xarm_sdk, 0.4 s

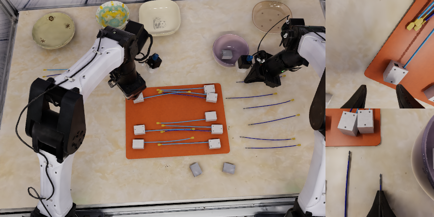R 437 -227 14, -3 57 -82, 100 5 0, 1. L 387 147 41, -4 3 -100, -79 -62 2, 42. Camera 6 12 853, 37 4 -93, 1 -100 -4
right.set_servo_cartesian([437.4, -227.4, 14.1, 180.0, -34.8, 93.1])
right.set_gripper_position(5)
left.set_servo_cartesian([387.3, 147.3, 41.3, 179.0, 2.8, -52.1])
left.set_gripper_position(382)

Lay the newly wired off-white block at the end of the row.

right.set_servo_cartesian([434.5, -227.7, 6.9, 181.0, -34.1, 92.8])
right.set_gripper_position(0)
left.set_servo_cartesian([381.4, 132.2, 46.0, 179.6, 0.7, -70.6])
left.set_gripper_position(386)
